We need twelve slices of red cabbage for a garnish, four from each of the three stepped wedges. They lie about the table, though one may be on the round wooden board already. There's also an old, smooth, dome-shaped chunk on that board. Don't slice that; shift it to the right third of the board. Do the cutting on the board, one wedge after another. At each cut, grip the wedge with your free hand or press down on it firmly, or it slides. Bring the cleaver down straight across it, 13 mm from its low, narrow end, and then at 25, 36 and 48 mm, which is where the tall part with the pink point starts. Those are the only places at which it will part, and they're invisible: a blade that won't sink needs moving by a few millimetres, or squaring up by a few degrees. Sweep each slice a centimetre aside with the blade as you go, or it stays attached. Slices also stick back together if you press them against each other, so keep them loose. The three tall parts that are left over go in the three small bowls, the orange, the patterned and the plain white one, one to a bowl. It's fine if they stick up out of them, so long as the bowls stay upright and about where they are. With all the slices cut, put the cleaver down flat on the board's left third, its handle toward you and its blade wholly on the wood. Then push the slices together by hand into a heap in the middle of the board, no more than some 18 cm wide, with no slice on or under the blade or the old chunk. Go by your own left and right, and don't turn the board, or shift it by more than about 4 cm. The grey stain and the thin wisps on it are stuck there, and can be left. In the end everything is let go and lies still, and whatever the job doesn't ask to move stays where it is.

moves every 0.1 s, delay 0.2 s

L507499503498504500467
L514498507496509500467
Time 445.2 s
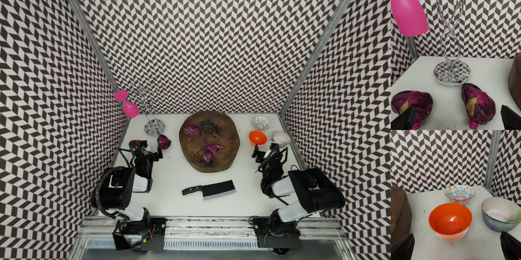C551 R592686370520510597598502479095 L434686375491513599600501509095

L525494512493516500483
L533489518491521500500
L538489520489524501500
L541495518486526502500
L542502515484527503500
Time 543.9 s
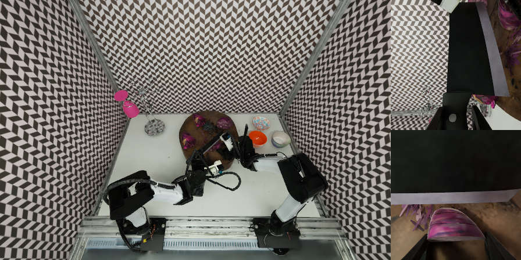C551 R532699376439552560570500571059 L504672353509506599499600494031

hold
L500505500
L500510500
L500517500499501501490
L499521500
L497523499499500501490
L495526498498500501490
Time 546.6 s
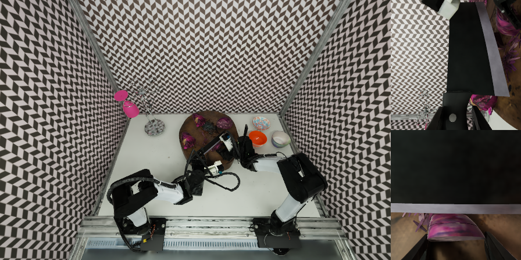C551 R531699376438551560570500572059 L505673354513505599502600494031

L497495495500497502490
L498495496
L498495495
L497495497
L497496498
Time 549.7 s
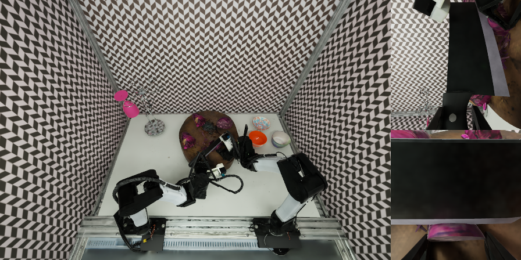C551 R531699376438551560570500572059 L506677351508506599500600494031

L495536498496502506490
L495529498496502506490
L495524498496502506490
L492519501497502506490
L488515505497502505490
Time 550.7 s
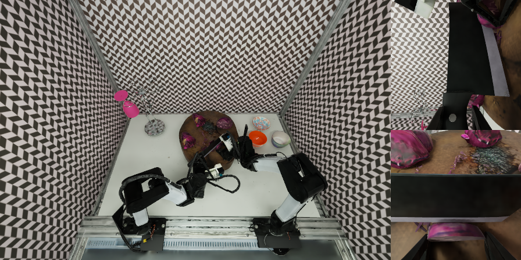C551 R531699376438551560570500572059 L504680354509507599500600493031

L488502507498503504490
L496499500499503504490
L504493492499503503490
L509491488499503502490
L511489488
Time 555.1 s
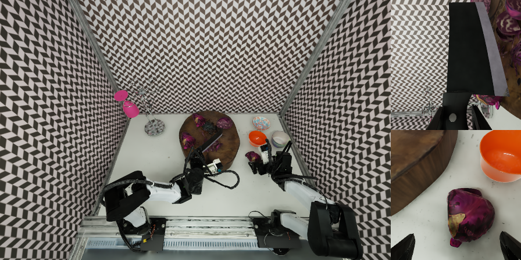C551 R581703356475566571595504531094 L502670354510506599500600494031

R510481512512504500500
R511481512511504500500
R509481512511503500500
R507479514512502499500
R504479513512501499500
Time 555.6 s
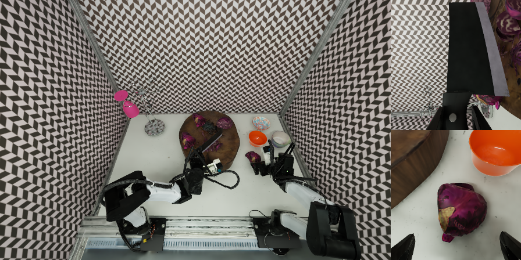C551 R585704355478566572596504526094 L502670354510506599500600494031

R503479513512501500500
R503479514512501500500
R503479514511501500500
R503480513511501500500
R502484511509500500500
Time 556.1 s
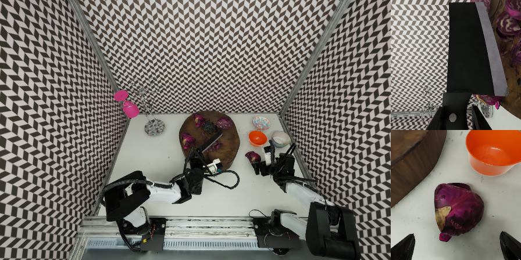C551 R586703356479565573597503526094 L502670354510506599500600494031

R501488509506500500500
R499493505503500501500
R498497502
R498498501
hold
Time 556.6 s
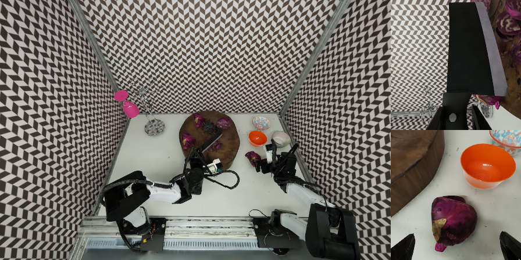C551 R587699358480559578597500525094 L502670354510506599500600494031

hold
hold
R498506504
R497511508500501500500
R496522514
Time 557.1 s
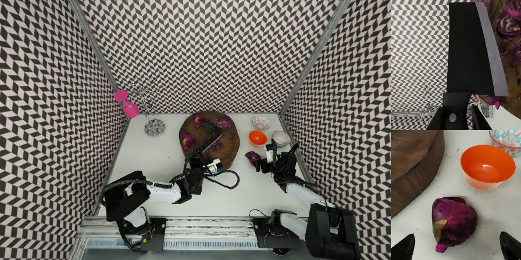C551 R587699359480559578597501525094 L502670354510506599500600494031

R495528516
R498523513501503498500
R500517513503503498500
R501511514505503498500
R501514512503502498500
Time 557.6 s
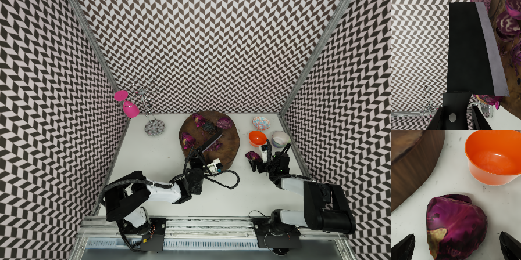C551 R584708363479561576597503525094 L502670354510506599500600494031

R500514509502502498500
R500510507502501498500
R500508506
R501508505
R500509505
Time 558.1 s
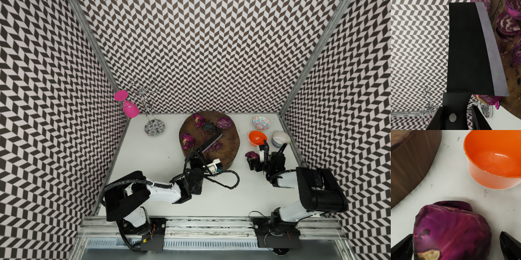C551 R584713367480559578597502524094 L502670354510506599500600494031

R500510505
R500510505
R501507505
R501503504
R501501504
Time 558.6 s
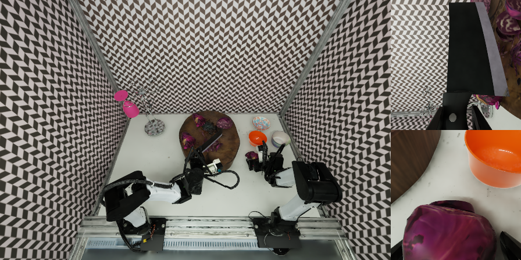C551 R584716368480559578597502524094 L502670354510506599500600494031

R501501503
R501502502
R501503502
R501503502
R501501502
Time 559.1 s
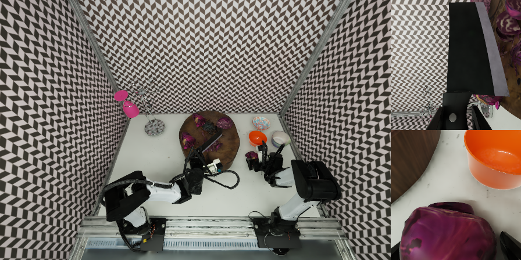C551 R584716368480558579597501524094 L502670354510506599500600494031

hold
hold
hold
hold
R499500499500500500482
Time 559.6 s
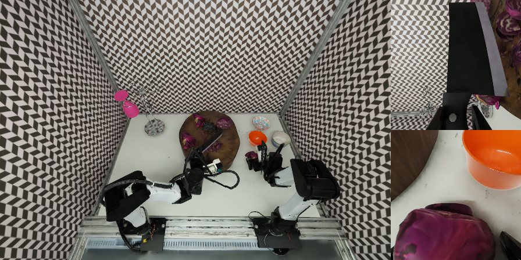C551 R584716369481559579597500523094 L502670354510506599500600494031

R500500499500500500482
R500501499500500500489
R500500499500500501493
R500500499500500501493
R500500499500500501493
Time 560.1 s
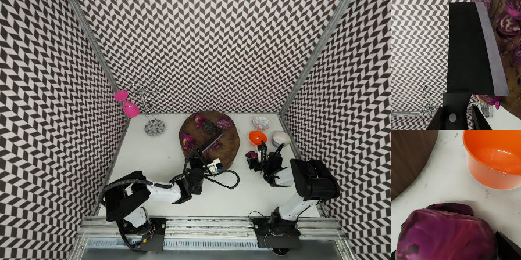C551 R584716369481559579597500523083 L502670354510506599500600494031

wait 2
R500491499
R499482499
R493463496499496500490
R486447496500492500490
R476438494499486499490
R466442489496481499490
R452459485493477499490
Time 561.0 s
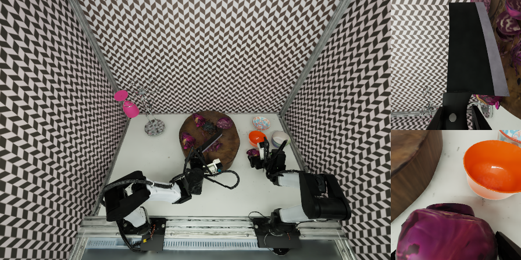C551 R582704369479557580597500525083 L502670354510506599500600494031

R444472484492476499490
R443486487493477499490
R448491491496480499490
R453492496499483499490
R456498500500484499490
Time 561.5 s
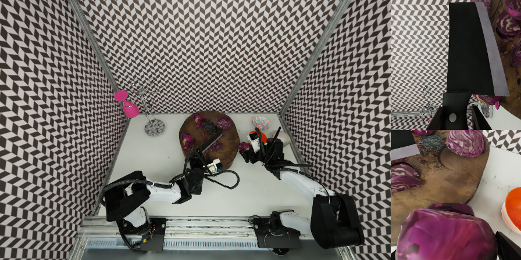C551 R563688367459559570587501550083 L502670354510506599500600494031

R460499502502486500490
R466499504504488500490
R471495506506490501490
R477489508507492501490
R484490509507494502490
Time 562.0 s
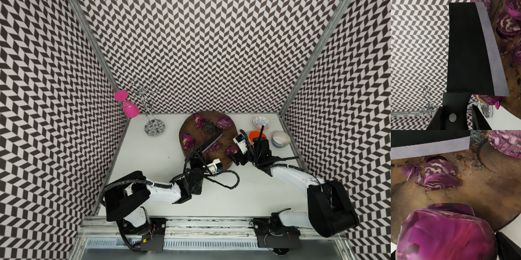C551 R548692364448563558576504564083 L502670354510506599500600494031

R489492509507496502490
R491494508507496501490
R492497506506497501490
R493500504505497501490
R494503502504497501490
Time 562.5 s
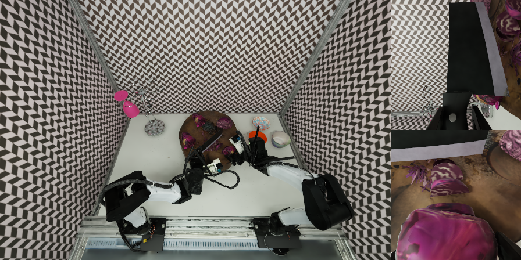C551 R544694366446561557574503567083 L502670354510506599500600494031

R495506501503497500490
R495504500503497500490
R495500500503497500490
R495497500503497501490
R495496500503497500490
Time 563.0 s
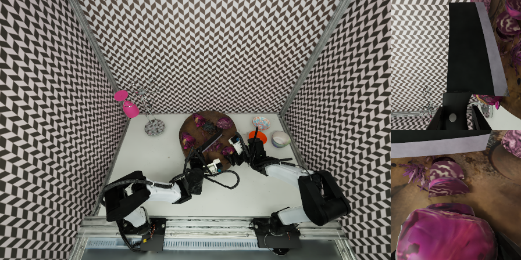C551 R544696366445561558574502568083 L502670354510506599500600494031

R496497500503497500490
R496497500503497500490
R497498500502498500490
R497499499
hold
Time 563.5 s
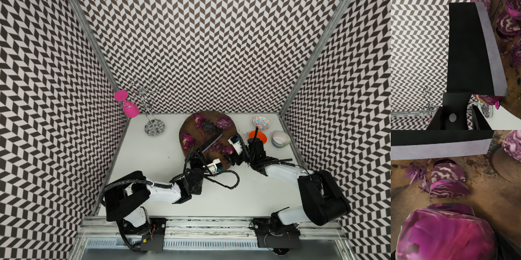C551 R543695367444559558573501569083 L502670354510506599500600494031

hold
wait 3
R501503500
R501506500
R501507501
R501508501
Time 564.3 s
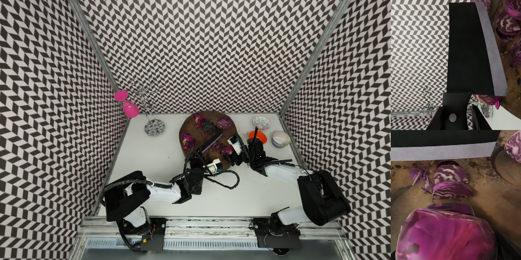C551 R542696366444559558572500570083 L502670354510506599500600494031

R500507502
R501506501
R501508500
R502511499
R502513498
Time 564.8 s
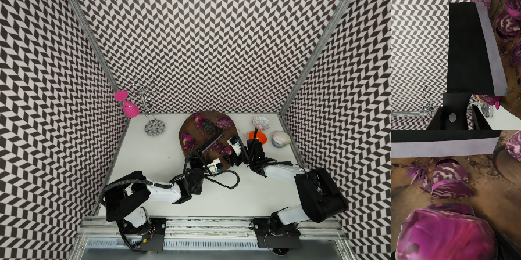C551 R542697367443558559572500570083 L502670354510506599500600494031

R503515498
R500500500500500500490
R500500500500500500490
hold
hold
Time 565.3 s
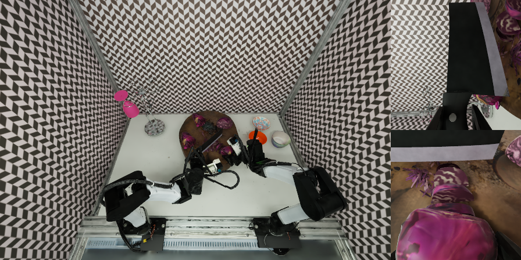C551 R541697368442555560571499570083 L502670354510506599500600494031

L506501494
L512501488500502500490
L511501489
L512502489
L510502491
L510503491500499500490
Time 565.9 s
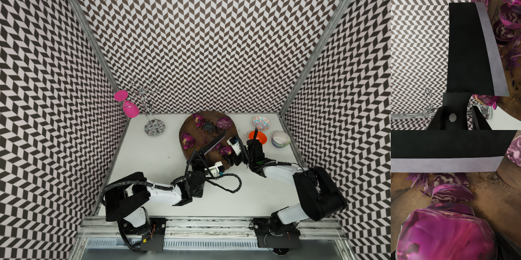C551 R541697368442555560571499570083 L505670351512506599500600494031

L510502494
L509501496
L508500497
L510501496501499498490
L511500496
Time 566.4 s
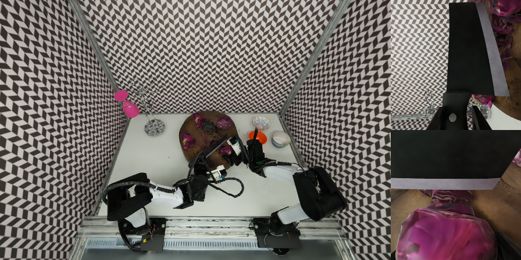C551 R541697368442555560571499570083 L507672347513506599498600494031

L511500496
L510498497
L508497499
L507497500
L505497501
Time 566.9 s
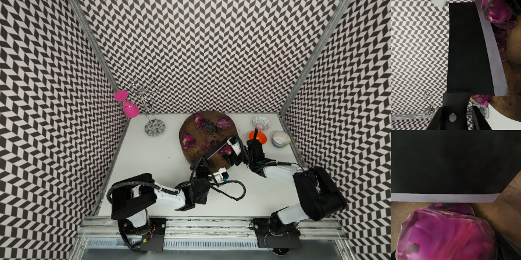C551 R541697368442555560571499570083 L509673345513506599498600494031

L506498501
L506498501
L506498501
L505499501
L503499500
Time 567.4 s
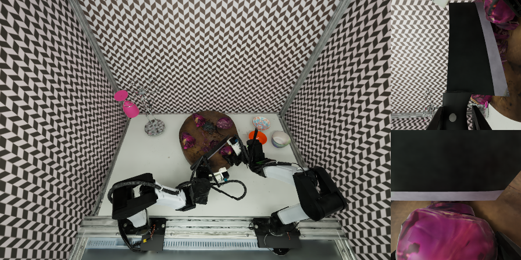C551 R541697368442555560571499570083 L510673345512505599499600495031

hold
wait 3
L502500499
L504499497499499500490
L506498496499498501490
L506498495498497502490
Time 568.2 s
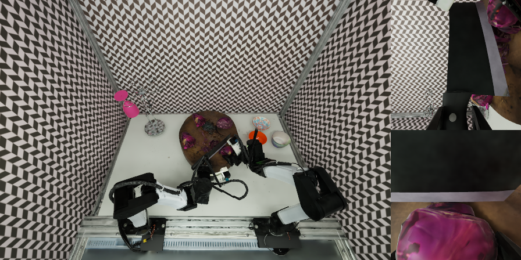C551 R541697368442555560571499570083 L511672345512505599501600495031

L503501497498497503490
L499505499499498503490
L496506500499498504490
L496506500499499503490
L497505500499499503490
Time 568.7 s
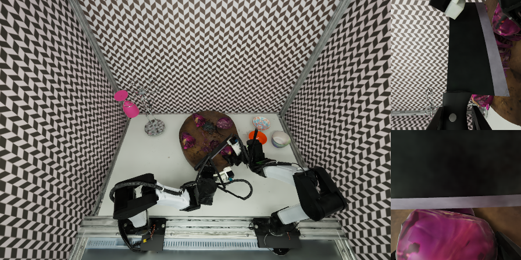C551 R541697368442555559571499570083 L513670344510505599502600494031

L497505500499500503490
L497504500
L498503500
L498502500
L498502500
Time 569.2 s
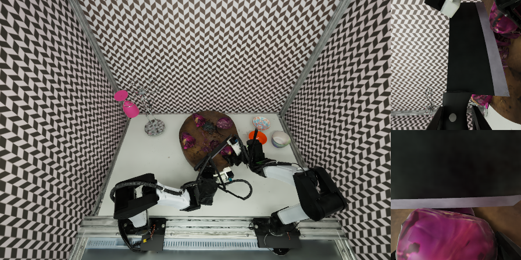C551 R541697368442555559571499570083 L513671344509506599501600494031

L498501500
hold
hold
hold
hold
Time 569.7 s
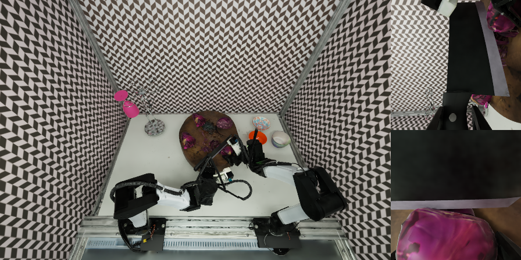C551 R541697368442555559571499570083 L513671344509506599499600494031

hold
L500498500
L500498500
L500498500
L500498500
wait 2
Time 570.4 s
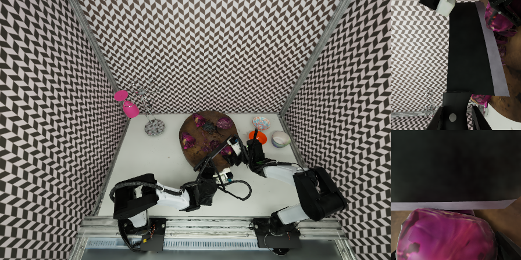C551 R541697368442555559571499570083 L513672344510507599499600493031

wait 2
L500499500
L499498501
L499500501
L499502501
L500506501
L500509501499499501490
L500516501
L500523502498499502490
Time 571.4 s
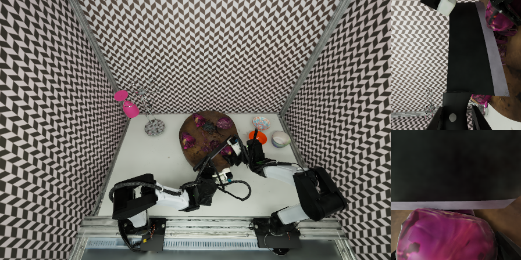C551 R541697368442555559571499570083 L512672343510507599499600493031

L501530502498499503490
L501533501498500504490
L501532501498500503490
L500535501497500506490
L500534501497500508490
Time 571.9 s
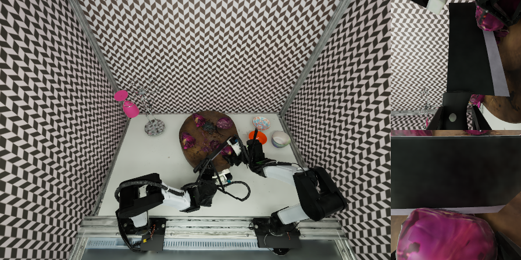C551 R541697368442555559571499570083 L512676344509507599502600493031

L500532500497501509490
L499526500497501510490
L499521500497501510490
L498514503498500507490
L497511505499500506490
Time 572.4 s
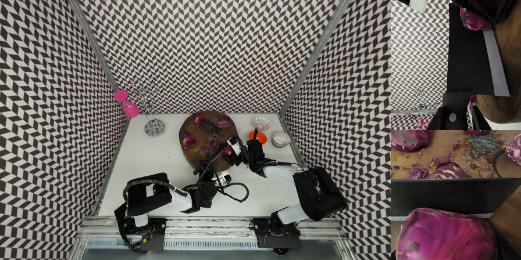C551 R541697367442556559571499570083 L512682344509508599502600491031

L494509507499500505490
L491507509499500505490
L482507517499500505490
L474506523499500506490
L470506526500499506490
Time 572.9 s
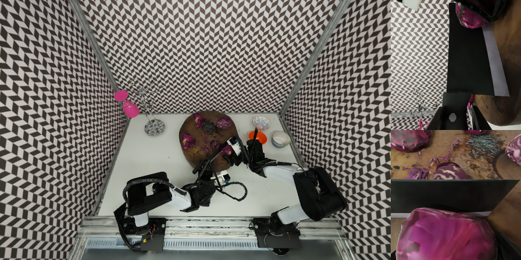C551 R541697367442556559571499570083 L511683346510509599502600491031

L473506525500500507490
L478505522500501506490
L480503521499502506490
L486500514499502506490
L493497508500502505490
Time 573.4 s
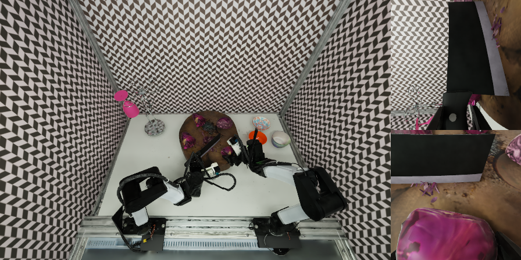C551 R541697367442556559571499570083 L500683356508509599502600491031

L504488498501502504490
L510479493501502502490
L509466493502501501490
L508455496503500500490
L505464501503498500490
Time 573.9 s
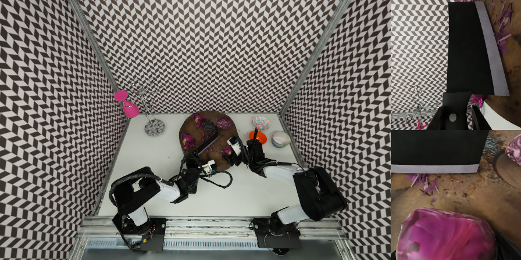C551 R541697367442556559571499570083 L497680357510510599499600490031

L502479503502497501490
L502496502500498504490
L503502502499498505490
L503500502500499504490
L503498502
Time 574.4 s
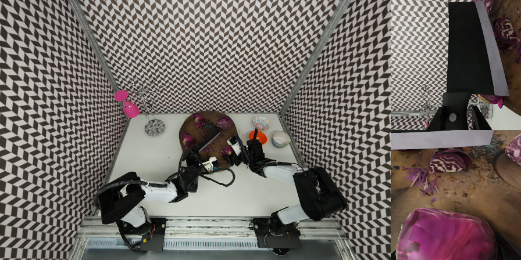C551 R541697367442556559571499570083 L498670356510507599502600493031

L504497502
L504497502
L503499501
hold
hold
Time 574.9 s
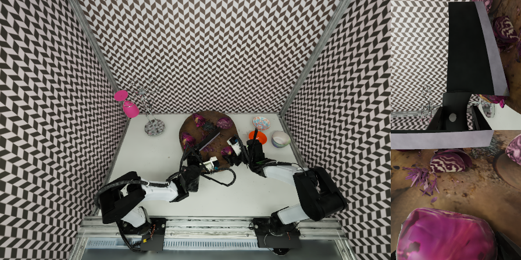C551 R541697367442556559571499570083 L499669357510507599500600493031

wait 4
R500490500 L500491500
R500481500 L500483500
R512469509500501500490 L488469506499498499490
R523457520501503500490 L475457510498497499490
R531459530503504500490 L466458514499497499490
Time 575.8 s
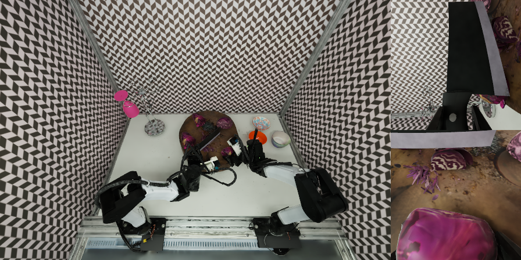C551 R542696366442558558571500570083 L499669357509508599498600493031

R535470531502504500490 L461470517498497499490
R532483527500502500490 L465486516497500502490
R519493517 L480498510496503504490
R518496520498500500490 L482495510497504502490
R520495524498500500490 L479489511499504501490
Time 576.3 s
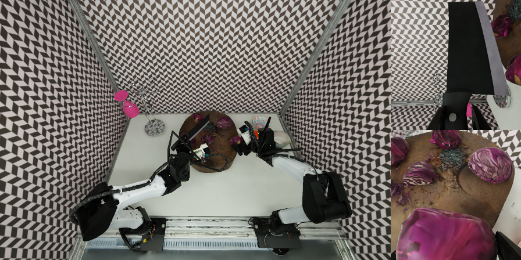C551 R555685377448557563577498564083 L485654363501507600501600493031

R526491532499502500490 L472483514500504499490
R522490526 L477482510501503499490
R521492524500502500490 L480481509502503498490
R521495526499501500490 L480480511502504498490
R526495533499502500490 L474478514502504498490
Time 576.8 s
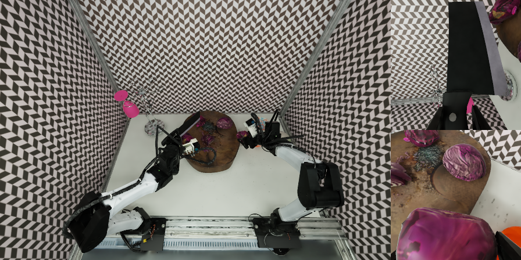C551 R565685386452560564580499560083 L474653369499510600499600490031

R521495526 L478479510503503498490
R521495525500502500504 L480478509503503498490
R521495526499502501490 L480480511503504499490
R527495534499503501493 L474480514503504499490
R523496526500502501493 L478482510503502499490
